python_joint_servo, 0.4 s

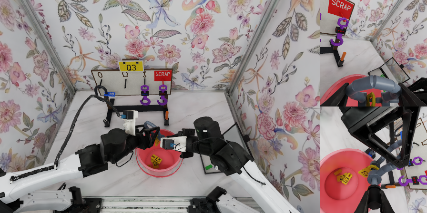R joints 37 49 60 -44 -17 -55, 187 -100 299, 45 71 -54, 81 -7 58, 17. L joints -63 67 53 0 -20 -38, 228 -20 315, 72 -66 -22, -48 -70 53, 75. Camera -130 -55 880, 64 0 -77, 0 -100 1
right.servo_j([0.647, 0.864, 1.045, -0.774, -0.303, -0.966])
right.gripper.move(0.017)
left.servo_j([-1.101, 1.169, 0.926, 0.002, -0.341, -0.665])
left.gripper.move(0.075)

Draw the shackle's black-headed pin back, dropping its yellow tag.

right.servo_j([0.644, 0.859, 1.064, -0.795, -0.305, -0.974])
right.gripper.move(0.014)
left.servo_j([-1.101, 1.169, 0.926, 0.003, -0.342, -0.665])
left.gripper.move(0.033)
